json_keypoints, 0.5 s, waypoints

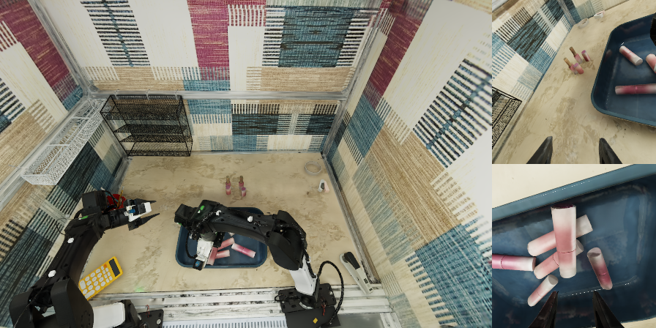R 218 21 108, 14 -1 -99, 40 92 4, 36. L 325 221 202, 44 -79 -43, -84 -20 -50, 45. Camera -116 -48 911, 65 -10 -75, -14 -99 2
{"right": {"points": [201.7, 22.2, 226.9, 206.9, -4.8, 106.8, 229.1, 46.0, 109.2]}, "left": {"points": [271.7, 315.6, 253.6, 297.7, 214.7, 185.8, 352.4, 227.7, 218.7]}}

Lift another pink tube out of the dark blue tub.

{"right": {"points": [195.5, 18.5, 226.9, 198.1, -12.8, 107.6, 220.0, 39.8, 107.9]}, "left": {"points": [271.8, 315.6, 254.0, 298.0, 214.6, 186.5, 352.0, 227.2, 219.4]}}
